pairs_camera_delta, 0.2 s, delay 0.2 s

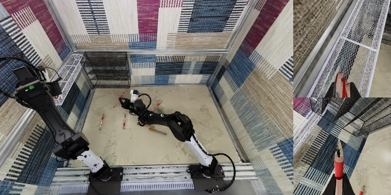R -186 13 889, -79 -49 37, 31 20 93, 9. L -499 -41 665, -34 -9 93, 91 -29 30, 20. Camera 888, -1 -63 -78

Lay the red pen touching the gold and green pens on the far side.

R: position x=+20 y=-14 z=-22 rotation rx=+1.4 ry=-6.4 rz=+14.9 grip=-9 | L: position x=-1 y=-10 z=-6 rotation rx=+1.8 ry=-1.7 rz=+2.3
